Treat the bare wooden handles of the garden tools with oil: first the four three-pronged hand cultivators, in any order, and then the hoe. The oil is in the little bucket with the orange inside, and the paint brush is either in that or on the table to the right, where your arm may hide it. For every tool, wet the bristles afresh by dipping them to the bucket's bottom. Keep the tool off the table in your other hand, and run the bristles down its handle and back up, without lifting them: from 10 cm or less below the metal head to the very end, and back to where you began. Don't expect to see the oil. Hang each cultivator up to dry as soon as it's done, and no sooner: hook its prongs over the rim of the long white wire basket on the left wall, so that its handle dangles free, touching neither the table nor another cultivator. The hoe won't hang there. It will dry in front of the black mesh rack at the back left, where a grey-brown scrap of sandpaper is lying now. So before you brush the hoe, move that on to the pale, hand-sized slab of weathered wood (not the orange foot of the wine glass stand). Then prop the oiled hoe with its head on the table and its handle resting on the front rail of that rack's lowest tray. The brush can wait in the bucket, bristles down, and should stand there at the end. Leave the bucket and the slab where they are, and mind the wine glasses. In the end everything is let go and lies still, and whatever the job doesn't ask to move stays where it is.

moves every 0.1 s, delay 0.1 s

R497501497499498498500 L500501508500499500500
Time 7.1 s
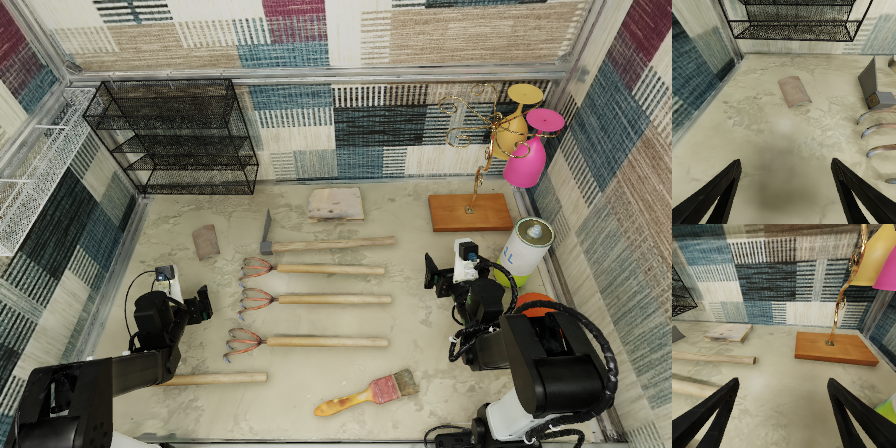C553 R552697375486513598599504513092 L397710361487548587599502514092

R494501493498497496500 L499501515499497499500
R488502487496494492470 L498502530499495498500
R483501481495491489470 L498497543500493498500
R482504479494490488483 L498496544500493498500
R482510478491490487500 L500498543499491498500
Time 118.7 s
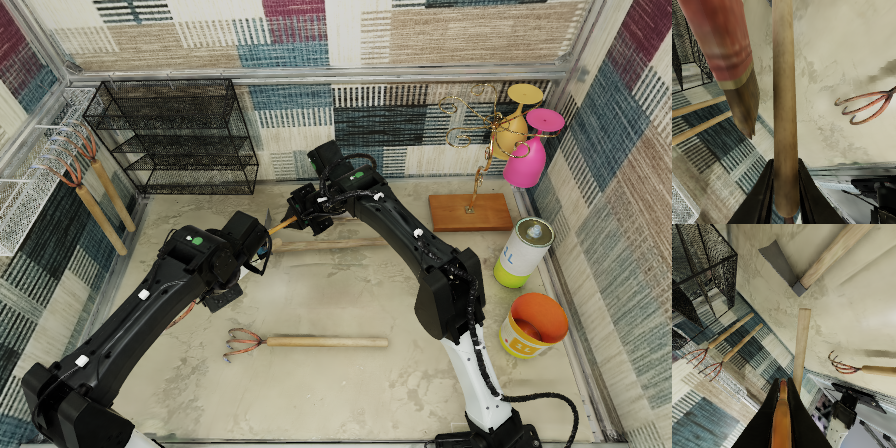C553 R460675381427567510547561436009 L426672344456583534550554433021

R508507489499495495491
R506505491499496496491
R506504492499497496491
R509506497500499494491
R512508502502501492491
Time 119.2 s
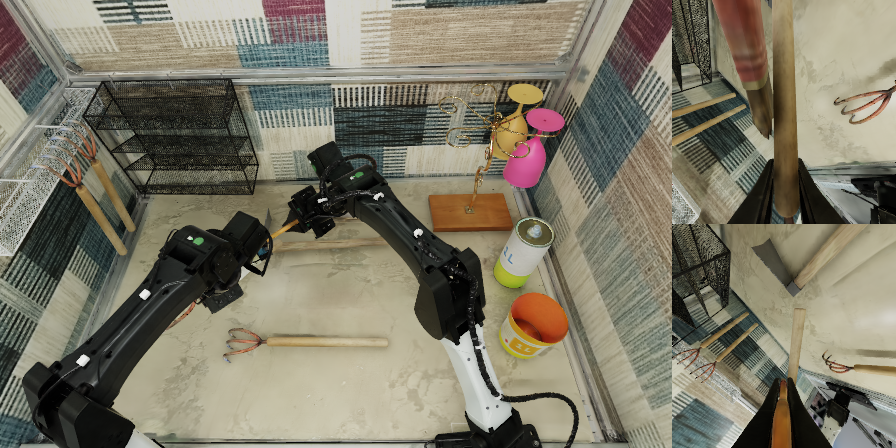C553 R461676380428568509549560437009 L427672343456583534550554432021

R520512512506506487491
R527515522509510483491
R534517529512514479491
R538516533513516478491
R538514533514517477491
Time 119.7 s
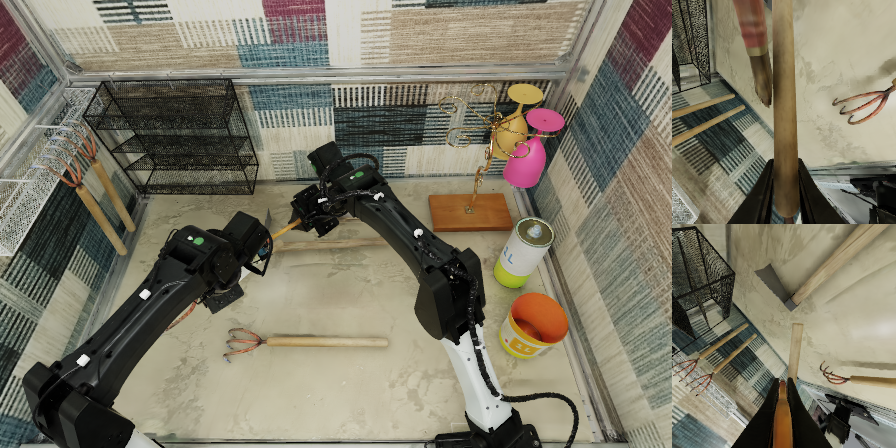C553 R465679385437575520551559438010 L427672343457584533550553432021

R537511532515517477491 L499499501
R536508528516518476491 L499499501
R534505526516518476491
R530503519515519477491
R527500514515520477491
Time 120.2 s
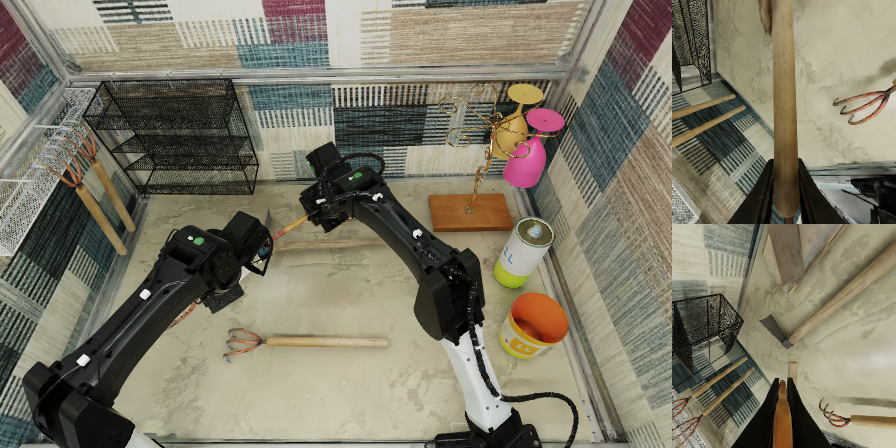C553 R473682394460582542552558437010 L427672344457583534550554432021

R525500507512521480491
R524501502509522482491
R523504498504521487491
R522506495500520491491
R520507496497517494491
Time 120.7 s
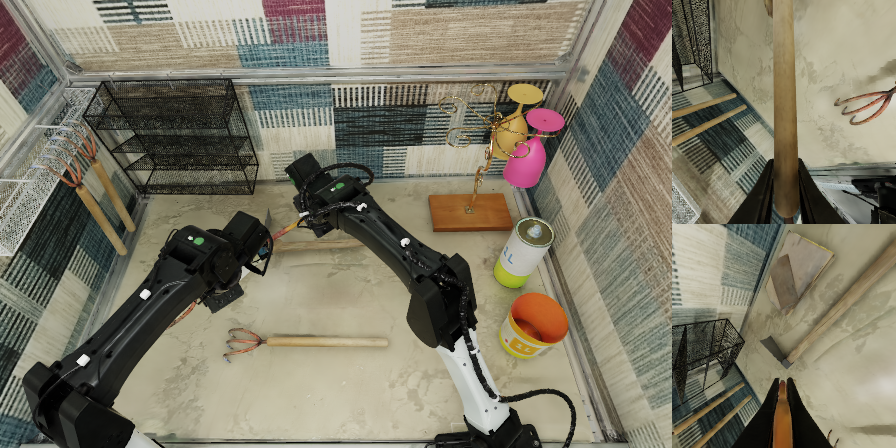C553 R474682394480581555549557434010 L427672344456583534550554433021

R519507497496513496491
R514506496495506499491
R509506495493499501491
R506505494489493505491
R504503493487489509491
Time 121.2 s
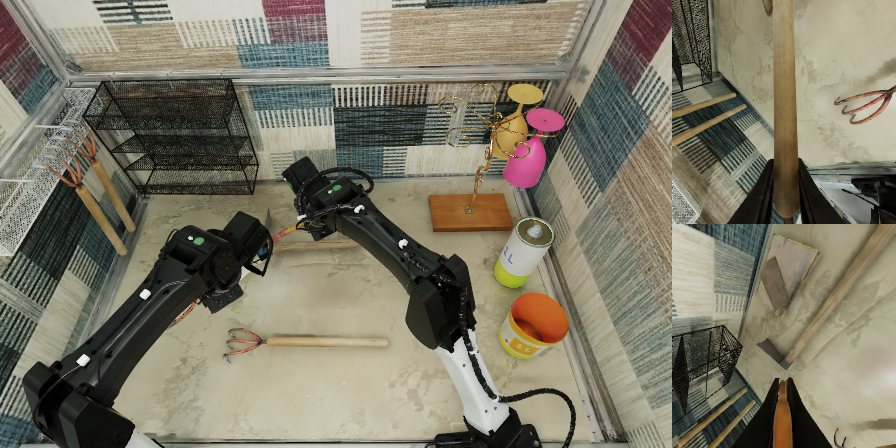C553 R474684392478583551544555429010 L426672343456583534550554432021

R503501491485486511491
R500499487485485513491
R495497481485484513491
R491495476485483514491
R489493471484483514491
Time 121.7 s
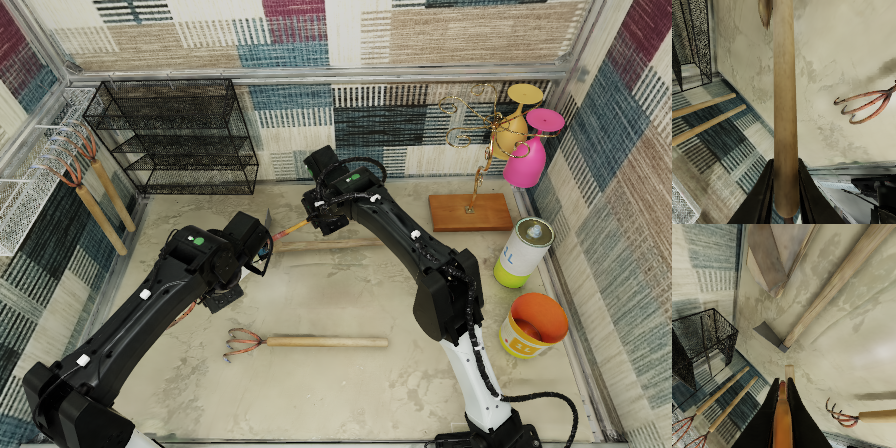C553 R474684392459584536544553427010 L427672344456583534550554432021

R486491467484483515491
R484490465484484514491
R485490465485485512491
R487490468487487510491
R493493475490491507491
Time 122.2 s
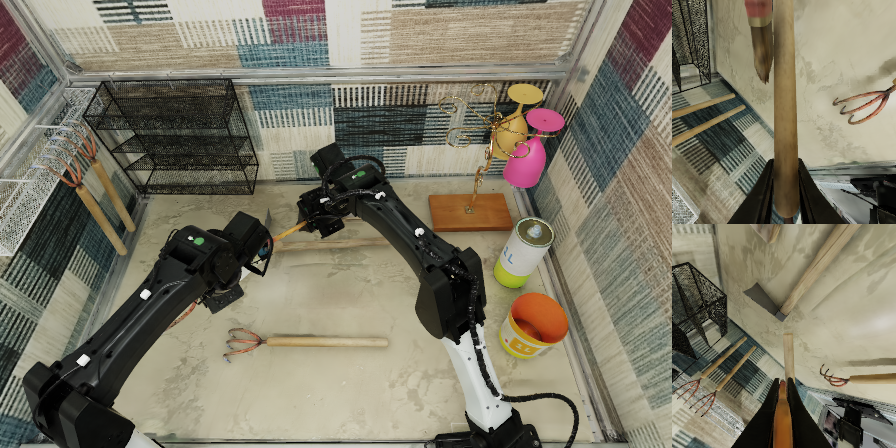C553 R466680383437577515546551428010 L427672343457584534550554432021

R493495478493491505491
R493495481496490504491
R493495482497490504491
R492495482498490504491
R493496483498491503491
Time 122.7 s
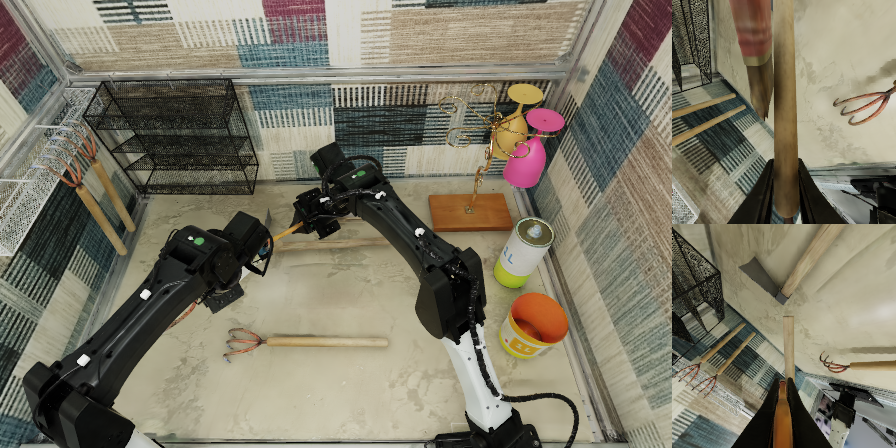C553 R464678381432573509547553430010 L427672344456583534550554432021

R492495486502490503491
R491494488505489503491
R492495489504490503491
R494497489503491502491
R496498489501493501491
